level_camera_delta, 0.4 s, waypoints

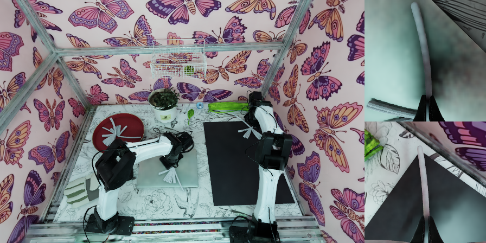R 405 811 619, 34 90 27, 61 0 -79, 4. L -75 854 405, -14 98 16, 77 1 64, 4. Camera 881, -1 78 62, 100 2 0

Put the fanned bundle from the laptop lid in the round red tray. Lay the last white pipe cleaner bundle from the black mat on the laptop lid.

R500500500500500500496 L501447504499499499496
